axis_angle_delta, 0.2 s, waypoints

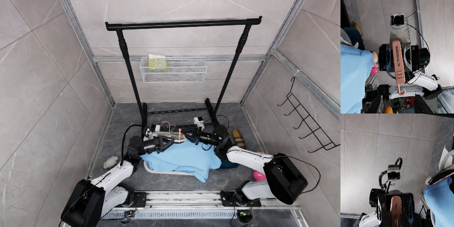R 270 1 261, 27 96 0, 13 -3 -99, 12. L 224 64 255, 26 -96 3, -17 -1 99, 35. Camera -129 70 890, 65 0 -76, 0 -100 -1

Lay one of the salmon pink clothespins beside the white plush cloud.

right position: -0.2 0.2 -0.4; rotation: 0.26 -0.96 -0.15 1.5; gripper: 0.0
left position: -0.1 -0.3 -0.2; rotation: 0.24 0.97 -0.10 0.5; gripper: 3.4
